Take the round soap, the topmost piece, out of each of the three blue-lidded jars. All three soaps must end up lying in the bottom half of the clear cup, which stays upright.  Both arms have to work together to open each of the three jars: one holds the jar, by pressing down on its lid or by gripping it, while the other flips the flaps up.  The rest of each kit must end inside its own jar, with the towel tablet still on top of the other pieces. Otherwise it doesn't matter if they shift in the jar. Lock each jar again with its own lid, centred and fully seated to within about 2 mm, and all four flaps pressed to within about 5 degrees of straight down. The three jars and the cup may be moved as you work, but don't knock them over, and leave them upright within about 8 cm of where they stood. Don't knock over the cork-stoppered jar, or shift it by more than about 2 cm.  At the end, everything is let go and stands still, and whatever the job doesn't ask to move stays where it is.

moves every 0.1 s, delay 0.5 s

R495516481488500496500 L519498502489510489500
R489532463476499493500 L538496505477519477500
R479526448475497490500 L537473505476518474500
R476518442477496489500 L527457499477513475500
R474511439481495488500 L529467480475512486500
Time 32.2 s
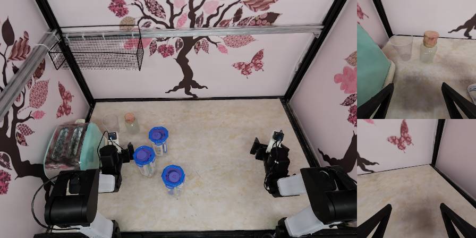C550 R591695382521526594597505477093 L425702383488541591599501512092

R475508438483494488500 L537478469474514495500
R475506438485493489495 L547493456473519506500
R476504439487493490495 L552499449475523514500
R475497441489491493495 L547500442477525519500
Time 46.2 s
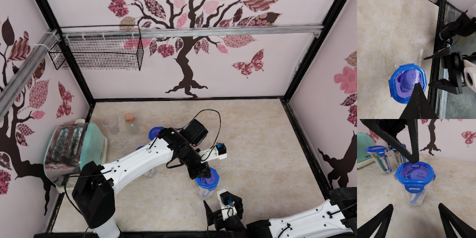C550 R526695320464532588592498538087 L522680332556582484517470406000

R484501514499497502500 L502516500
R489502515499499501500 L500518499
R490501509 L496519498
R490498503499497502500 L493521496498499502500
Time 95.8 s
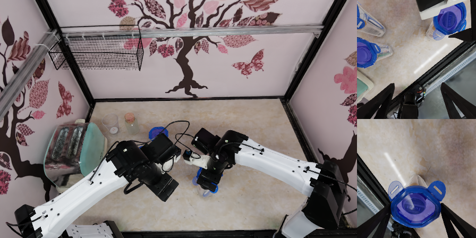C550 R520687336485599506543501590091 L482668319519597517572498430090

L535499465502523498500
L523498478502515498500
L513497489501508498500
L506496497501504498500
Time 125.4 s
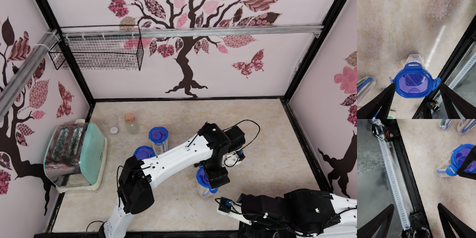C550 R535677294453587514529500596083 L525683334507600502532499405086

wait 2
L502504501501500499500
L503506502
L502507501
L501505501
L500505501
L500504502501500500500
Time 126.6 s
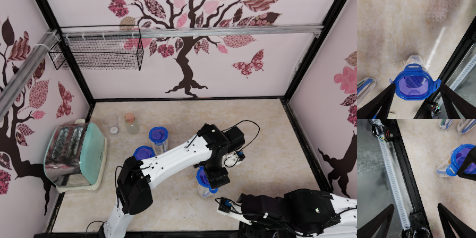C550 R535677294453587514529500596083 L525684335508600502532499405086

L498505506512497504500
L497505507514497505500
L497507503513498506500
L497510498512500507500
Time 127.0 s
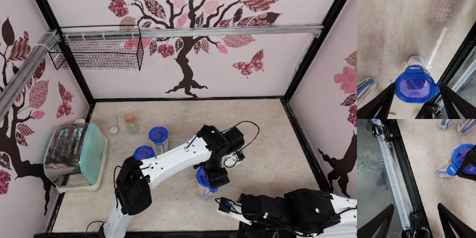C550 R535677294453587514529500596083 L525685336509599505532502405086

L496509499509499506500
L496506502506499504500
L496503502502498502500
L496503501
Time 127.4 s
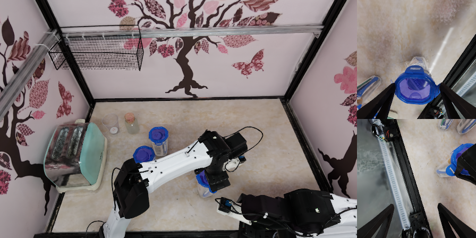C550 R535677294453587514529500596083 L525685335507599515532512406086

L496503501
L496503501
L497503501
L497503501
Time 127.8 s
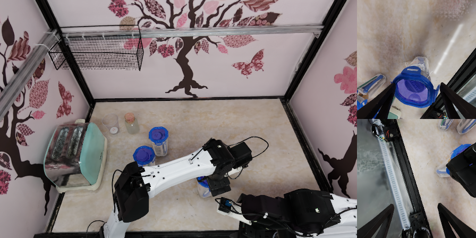C550 R535677294453587514529500596083 L525687334503597523529521407086

L497503500
L497502500
L497502500
L499502500
L499502500
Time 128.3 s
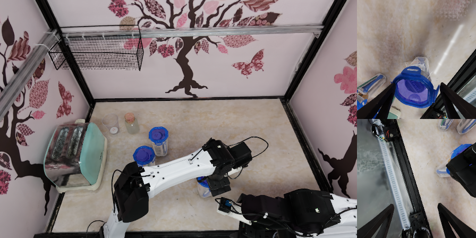C550 R535677294453587514529500596083 L525687334503597524530522407086

L499502500
L499502500
L499502500
L499502500
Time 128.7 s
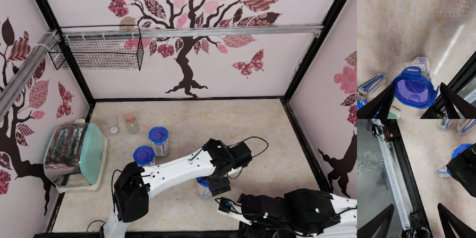C550 R535677294453587514529500596083 L525687335502597524531522407086

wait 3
L499502499
L499501499
L497496492493501500500
L494490486486502500500
L494485486482502499500
L498481487481503497500
L507479497487502493500
L512478505491502491500
L512483504495502493500
L511489502498503494500
L508494500499504496500
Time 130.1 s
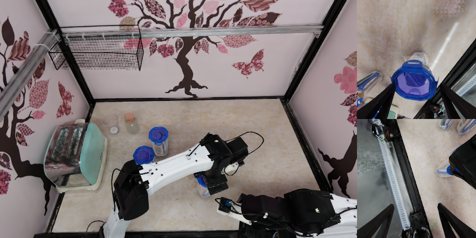C550 R535677294453587514529500596083 L522685333501599513532512406086

L508496502500504496500
L507497505500503497506
L506498507501502497506
L507498506501502497500
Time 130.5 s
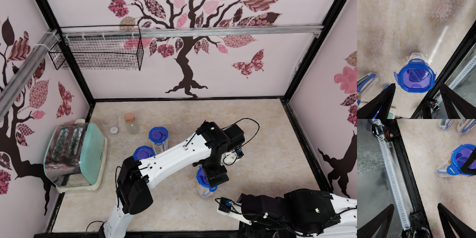C550 R535677294453587514529500596083 L523681335506600504535502406086

L509495504501503496500
L510495502501503496500
L510495501501503496500
L510494501502503496500
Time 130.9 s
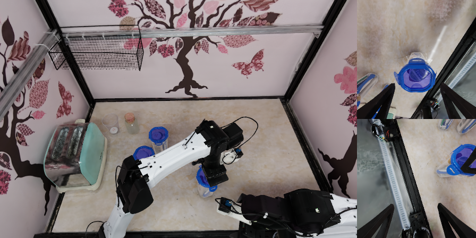C550 R535677294453587514529500596083 L522681336506600502534500406089

L510494501502503496500
L510494502502502496500
L508495501501502497500
L505498500
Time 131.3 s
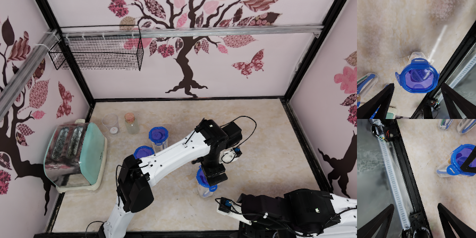C550 R535677294453587514529500596083 L522682337505600502534500406091

L503500499
hold
hold
hold
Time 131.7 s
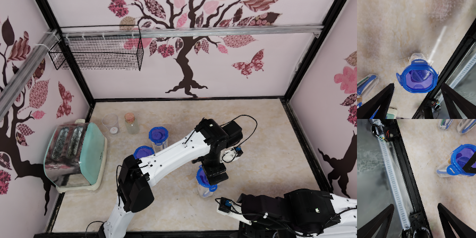C550 R535677294453587514529500596083 L523681337507600503533500406091

hold
hold
hold
L502503501501499499500
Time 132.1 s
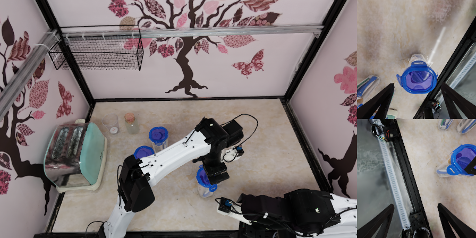C550 R535677294453587514529500596083 L524681337508600502532500405091

L504507502502498498500
L502510499501498499500
L498512496500498501500
L498505497
L498500499
L498497500
L497497500
L497497499
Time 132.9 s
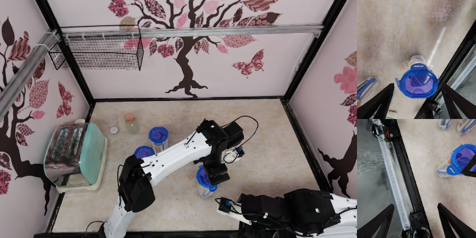C550 R535677294453587514529500596083 L525683337508600502532500405091

L497497499
L497496499
L498495500
L499494500
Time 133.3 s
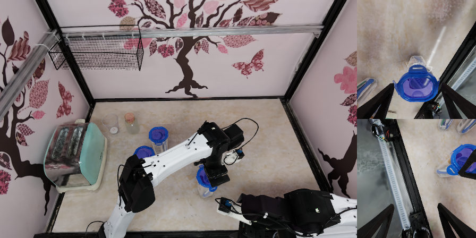C550 R535677294453587514529500596083 L525685337508600502532500405091

L499495501
L499498501
hold
hold
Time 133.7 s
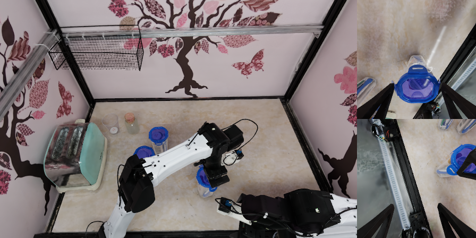C550 R535677294453587514529500596083 L524685337507600502533499406091

hold
hold
L502506502500500499500
L504512503501500498500
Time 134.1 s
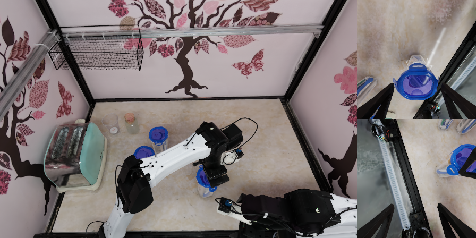C550 R535677294453587514529500596083 L524684337508600503534500406091

L502515502
L501513502501500499500
L500512501
L499514501498499502500
L499513501498499502500
L499513500498500503500
L500513500498500503500
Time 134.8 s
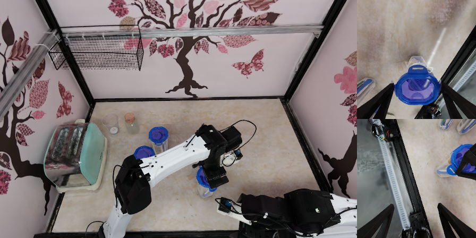C550 R535677294453587514529500596083 L524686337510599503534500406091

L500513500498500503500
L499513500498499503500
L499513500498500503500
L499513500498500503500
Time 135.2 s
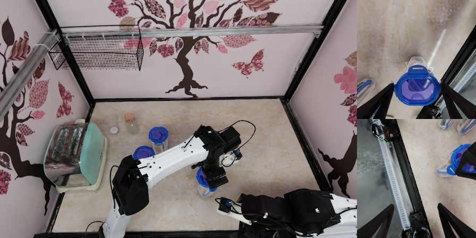C550 R535677294453587514529500596083 L524686337511599504534500406091

L499513500498500503500
L500512500498500503500
L500512500498500503500
L500511500498500503500
L499510500
L498504500
L499494500
L501485501503500497500
L501485501503500497500
L501485501502500497500
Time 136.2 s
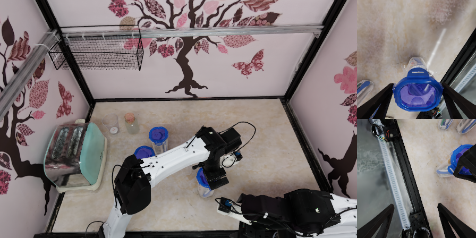C550 R535677294453587514529500596083 L525690337509600502534499406092

L501486501502500496500
L501487501502500497500
L501491500
L501497500
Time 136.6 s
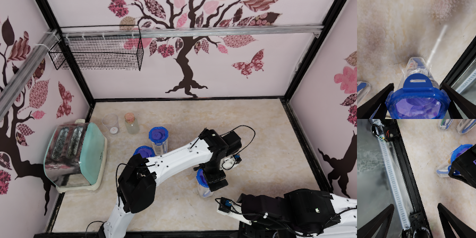C550 R535677294453587514529500596083 L524693336506600501534499406092

hold
L501502501
L501502501
L501502500
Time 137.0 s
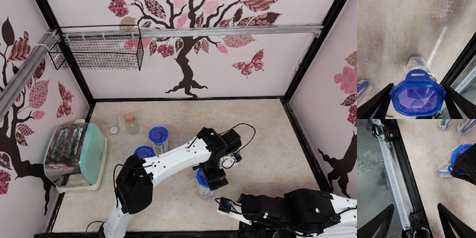C550 R535677294453587514529500596083 L524690337508600503534500406092

L500503500500500500486
L500503500500500500486
L500503500500500500490
L499503500499500501490
L499503499499500501490
L499503499
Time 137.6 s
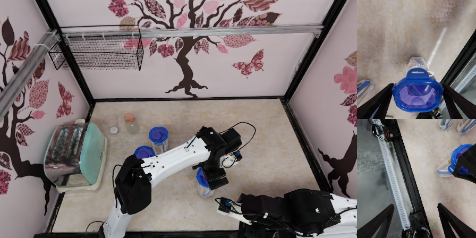C550 R535677294453587514529500596083 L524689337509600503534500406090

L500503499
L499503500
L499503500
L499503499
L500502499
L500502499
L500502500
L500502500
L500502500
L500502500
L500502500
L500502500
L496494497499500502490
L492487495498501504490
L491478498499502502490
L490469500500502499490
L484465504503503496490
L477463508504503494490
L463467507504502494490
L452469503504502494490
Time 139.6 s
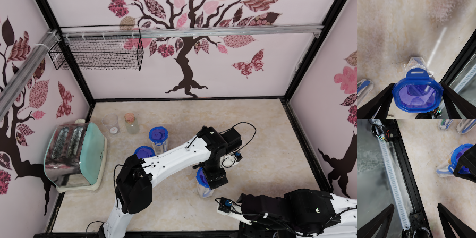C550 R535677294453587514529500596083 L524689336507600502534499406088

L447474500503502495490
L450477501503502495490
L459480503504501494490
L464482504504501493490
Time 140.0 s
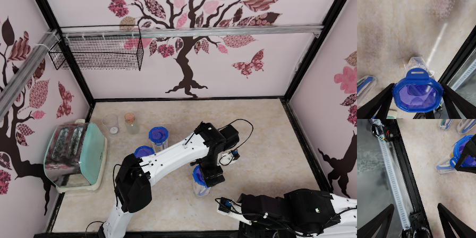C550 R535677294453587514529500596083 L519686338505600501532499405088

L477485506505500492490
L487488507506500491490
L496497504506501492490
L501504502505501493490
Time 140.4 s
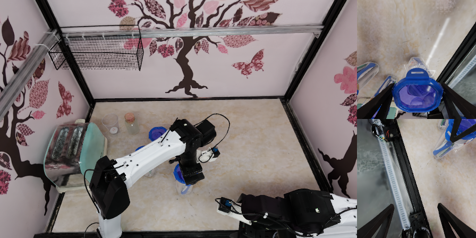C550 R535677294453587514529500596083 L501683338503600500533499406088

L501506499503501494490
L499505498502501495490
L501497499503501494490
L502493500503501494490
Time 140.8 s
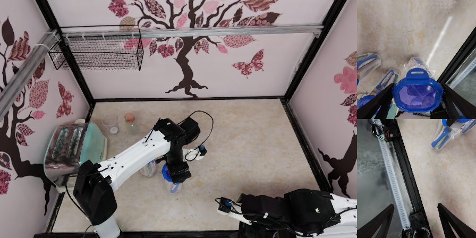C550 R535677294453587514529500596083 L492683339504600501535500406088

L502492500502500495490
L502492500501500496490
L502492500501500496490
L502492500501500496490
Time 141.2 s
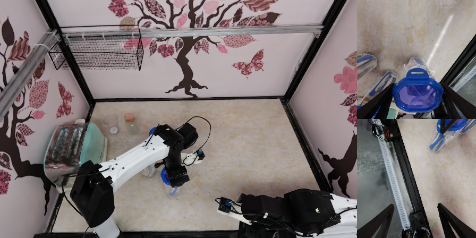C550 R535677294453587514529500596083 L491689338504600501534500406088

L502493500501500496490
L502493500501501496490
L502493500501501497490
L501494500
L501496500
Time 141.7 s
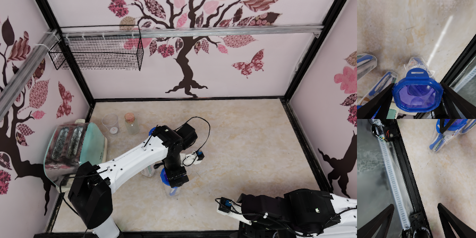C550 R535677294453587514529500596083 L490689338505600502534500406088

L500498501
hold
hold
L501498501
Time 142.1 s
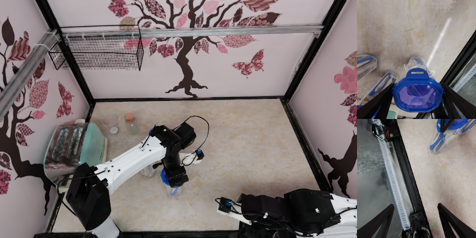C550 R535677294453587514529500596083 L491688338508600502534499406088

L501498501
L501498501
L501498502
L501499502
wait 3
R501500501501498501500 L501502501501499500490
R501499503501495503500 L501504502
R502499507502495505500 L500506501
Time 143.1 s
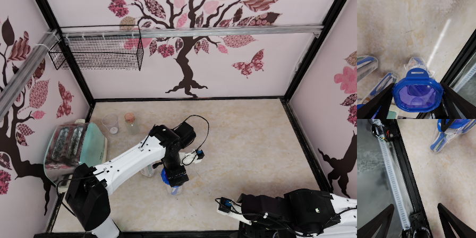C550 R535677294453587514529500596083 L491687338509600502534499406088

R503500508502495506500 L499509499
R504502508502494506500 L498509498500500501514
R503502509501494506500 L497509497
R503501509501494507500 L496507496499500502500
R502501508501493508500 L494507495498500503500
R502501508502493509500 L492506492496500505500
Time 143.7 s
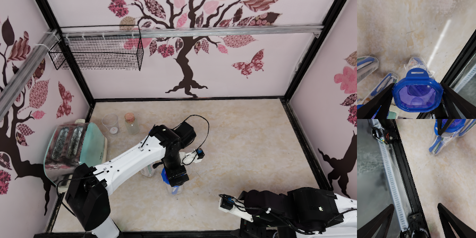C550 R536676297450585515529500596083 L492687339510599503534500406088

R501500508502492510500 L490504490495500506500
R501499508503492510500 L489495489494499506500
R500498508503492510500 L489487489495500506500
R500498508504492511500 L497476496498503502500
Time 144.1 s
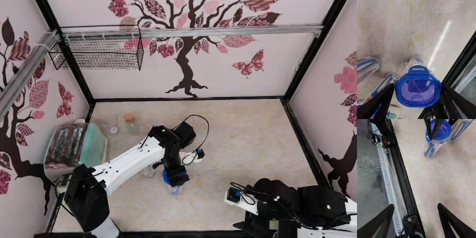C550 R539676302444581517529500596083 L492687339511599504534500406091

R500498508504493511500 L503471500500506500500
R500498509504493512500 L491476510500505498500
R499497509504494512500 L477485518500504498500
R500498509505494512500 L458499526498501499500
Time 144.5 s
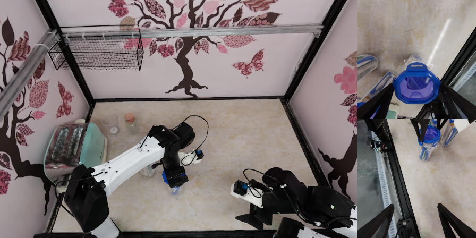C550 R542676307438576520531500595083 L490686338509600502534499406091

R500498508505494511500 L450501530499500498500
R501498509505496511500 L448503530499499496500
R501498509504497510500 L448507528499498495500
R501501509502498508500 L452511523498496496500
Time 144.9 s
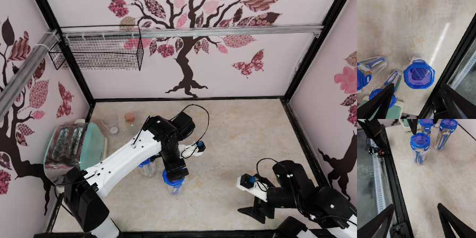C550 R545676313433570525534500594083 L491675341513599506531502405091

R502504508500500507500 L456513519497495497500
R500504504499499505500 L476511510497498498500
R497503499499497504500 L492511503497501498500
R495501497500496503500 L503511499496503499500
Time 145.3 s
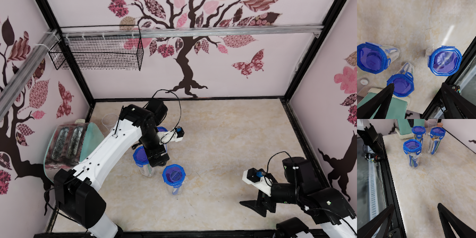C550 R548675319429563530538498593083 L473673353515598509539503408091

R495501496499496503500 L505512498496503499500
R495501497499497503500 L505512497496502499500
R496501496499497503500 L505512497496502499500
R496502497499497502500 L504511497496502499500
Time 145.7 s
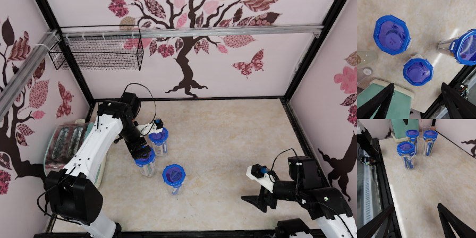C550 R550676322428560534542499591083 L458673360517598512547503412091

R498501498 L503508499497501499500
L502505500
L501503500
hold
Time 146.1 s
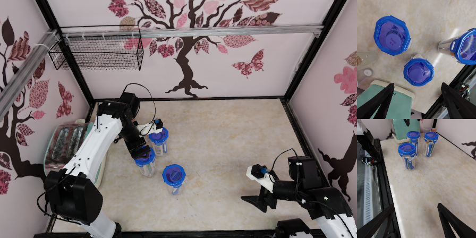C550 R550676322426559533540499592083 L458674360517598511546502411091

hold
hold
hold
L500506504501502500500
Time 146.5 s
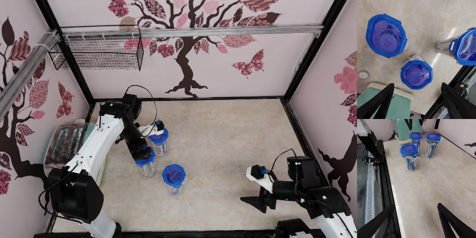C550 R549676321425558531538500593083 L459676360518598509545499411091

L500513508503504500500
L498520504501504500500
L496522500499502500500
L497514500
L498505502
L498499504
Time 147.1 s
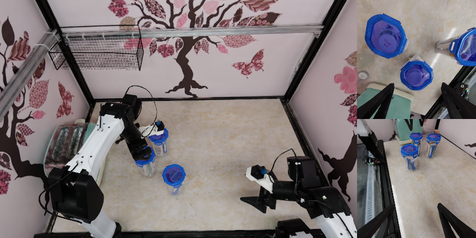C550 R549676321424558531538500593083 L459677360519598508544499410091

L498498503
L498499502
L498499502
L498499502
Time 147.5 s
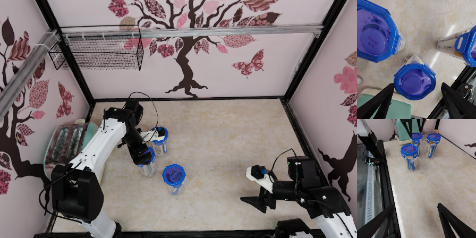C550 R549676321424558531538500593083 L459684359518598506541498409091

L498499501
hold
hold
hold
hold
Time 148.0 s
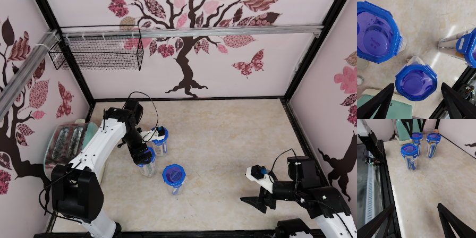C550 R549676321425558531538500593083 L459684359519598507541498409091

L500501502501500500500
L500503503502499500500
L499506503
L498508502
L497508499
L497508498500498501500
L498505498
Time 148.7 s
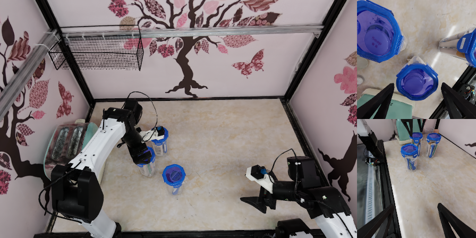C550 R549676321425558531538500593083 L459684360519598507542499409091

hold
hold
hold
hold
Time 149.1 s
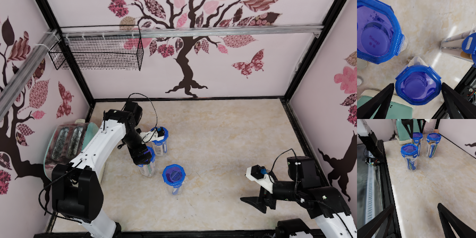C550 R549676321425558531538500593083 L459686360519598507542499409091

hold
L499499499
L499499499
L499498499
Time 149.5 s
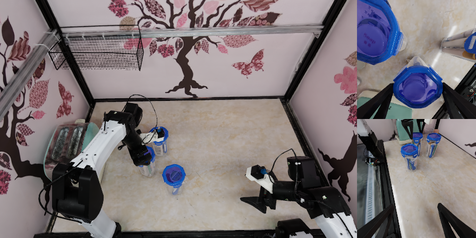C550 R549676321425558531538500593083 L458687360519598507542499409091

L499498500
hold
hold
hold
L500500500500500500487
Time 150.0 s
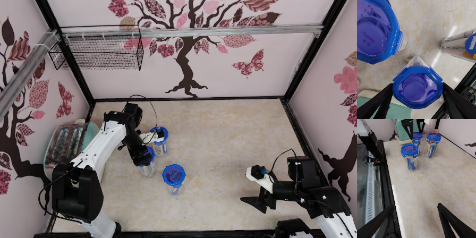C550 R549676321425558531538500593083 L458688360519598507543498410091

L500500500500501500487
L500500500500501500492
L500500500500501499492
L500500500500501499492
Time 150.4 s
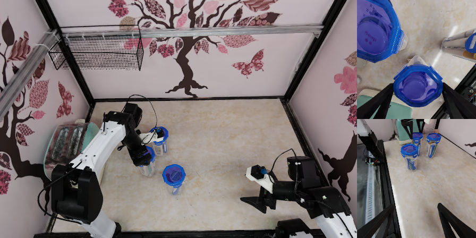C550 R549676321425558531538500593083 L458687360518598508543499410091

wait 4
L500493495497500500490
L499485490495499501490
L499476492497499500490
L500470496
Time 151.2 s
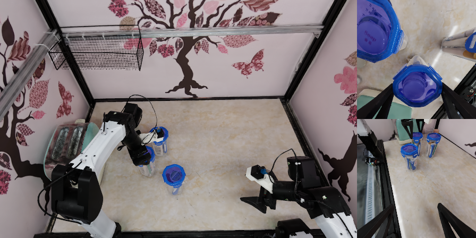C550 R549676321425558531538500593083 L458687360518598508543499410086

L501471498502499499490
L502473497503499499490
L501482489
L501485483
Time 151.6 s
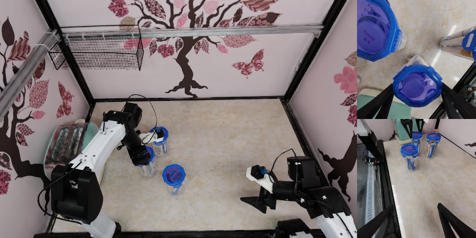C550 R549676321425558531538500593083 L458686358518598506543498410086

L501488477
L501493471
L503496467499498500490
L504496466499497500490
